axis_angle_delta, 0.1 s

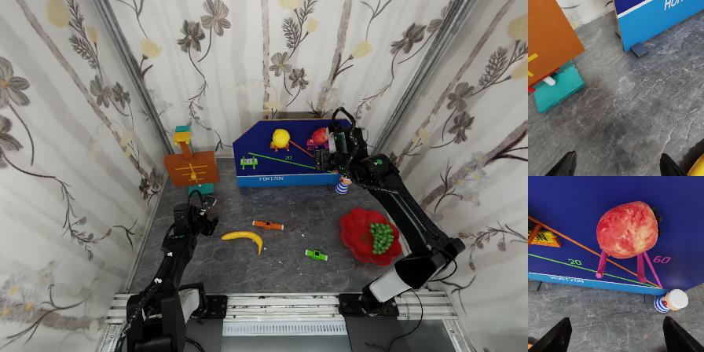R 417 -153 363, 79 9 -60, 15 -99 5, 77. L 315 295 118, 76 -22 -61, -43 -88 -21, 71. Camera -119 86 912, 63 -2 -78, -1 -100 1

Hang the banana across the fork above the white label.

right position: -3.4 0.2 -2.3; rotation: -0.41 0.47 0.78 9.8; gripper: 7.2
left position: -1.6 -1.2 -0.4; rotation: 0.30 0.58 -0.75 11.4; gripper: 6.5
